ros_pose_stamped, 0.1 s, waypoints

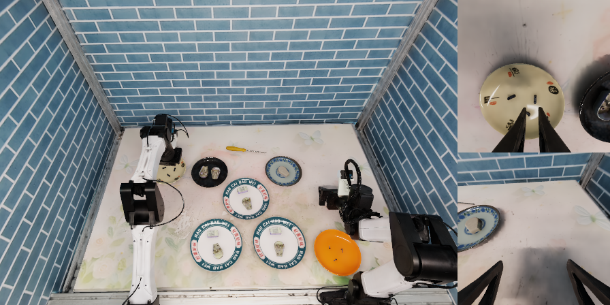R 364 -357 48, 85 -5 -52, -8 -100 -3, 93. L 551 258 52, 21 -1 -98, -20 -98 -3, 18. Camera -78 74 899, 61 -5 -79, -10 -99 -1
right_pose: {position: {x: 0.3645, y: -0.3566, z: 0.0476}, orientation: {x: 0.871, y: -0.043, z: 0.490, w: 0.007}}
right_gripper: {position: 0.0928}
left_pose: {position: {x: 0.5508, y: 0.2585, z: 0.0515}, orientation: {x: -0.989, y: 0.102, z: -0.106, w: 0.006}}
left_gripper: {position: 0.0180}

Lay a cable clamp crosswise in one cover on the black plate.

left_pose: {position: {x: 0.5486, y: 0.2567, z: 0.0475}, orientation: {x: -0.990, y: 0.105, z: -0.097, w: 0.003}}
left_gripper: {position: 0.0166}
